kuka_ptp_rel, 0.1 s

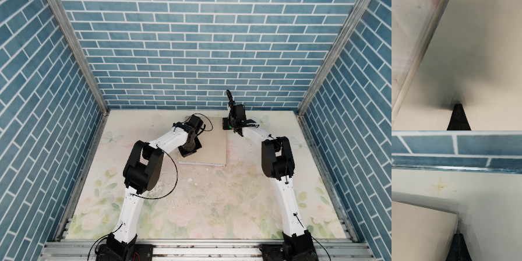R joints 15 147 118 -13 3 8, 643 -136 26, 73 14 -67, 13 -99 -6, 0. L joints -29 130 103 -47 -2 -53, 442 65 29, 26 -10 -96, 38 -90 20, 0. Camera -130 55 896, 63 -1 -78, 0 -100 1

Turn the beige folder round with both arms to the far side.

L: PTP_REL {A1 -0.03, A2 0.04, A3 0.09, A4 -0.09, A5 -0.09, A6 -0.01}
